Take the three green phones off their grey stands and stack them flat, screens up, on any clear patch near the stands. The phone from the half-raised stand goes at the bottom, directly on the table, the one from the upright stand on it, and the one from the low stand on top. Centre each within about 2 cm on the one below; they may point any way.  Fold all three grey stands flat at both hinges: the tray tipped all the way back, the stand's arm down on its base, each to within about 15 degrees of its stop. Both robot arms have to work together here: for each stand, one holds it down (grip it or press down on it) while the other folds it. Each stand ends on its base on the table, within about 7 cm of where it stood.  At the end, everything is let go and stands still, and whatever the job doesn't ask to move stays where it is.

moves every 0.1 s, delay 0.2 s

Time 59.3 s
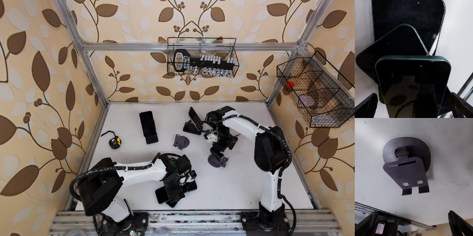C549 R562700363520595478572501570093 L497714324511599500535496407084

R477491502506521502500 L500498500500500500460
R462487500509533503500 L500498500500500500460
R448484497510540504500 L500498500500500500460
R436482489509547505500 L498482499499501500490
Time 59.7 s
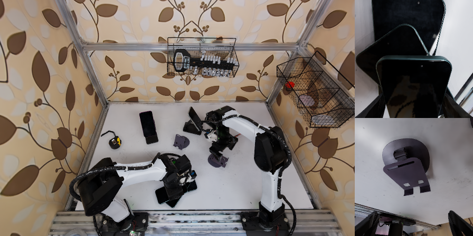C549 R560699363519596478579499562093 L497714324511599500535496407071

R430479484507552506500 L496466499499501501490
R428479479506554506500 L488457494499504505490
R428480476504555506500 L480455488500506508490
R429484472503554505500 L462463470498514517490
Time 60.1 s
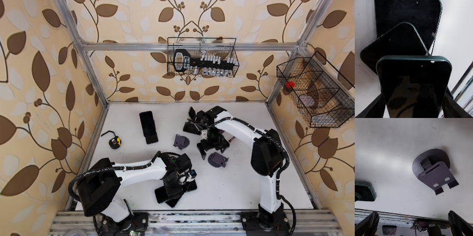C549 R540694358507598483598497520093 L497708324511599499535496406071

R430486470502554505500 L450468454497520525490
R431490467502551506500 L443474441494525528490
R432493465502549506500 L440477436491526528490
R440501465501541505500 L441484445491522526490
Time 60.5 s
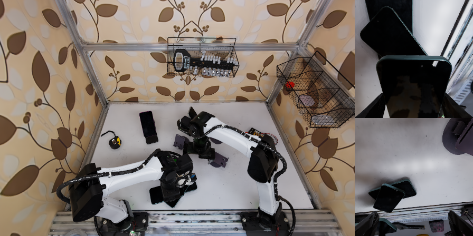C549 R523690348500599484598497479093 L491698315499600497522497402071

R447506466500535505500 L443489454491519525490
R459516477500524506500 L455494468494513520490
R469527485500515505500 L464498478496510516490
R482529493500508503500 L474498488497505512490
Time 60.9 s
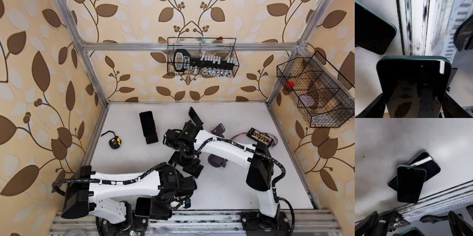C549 R508691334494599486585498447093 L479694298477597494496492400071

R488526497500503502500 L474498493498501511490
R490517500501501503500 L474498495498499511490
R489511501501500503500 L474498495498499511490
R488506501501500504500 L474498495498499511490
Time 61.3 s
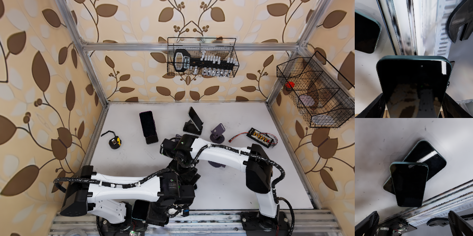C549 R506698330494599485580495440093 L478694295475597495489492401071

R488504501501500504500 L474498495498499511490
R489504501501500503500 L474498495498499512490
R490504500 L474497496498499512490
R491504500 L474496496499499512490
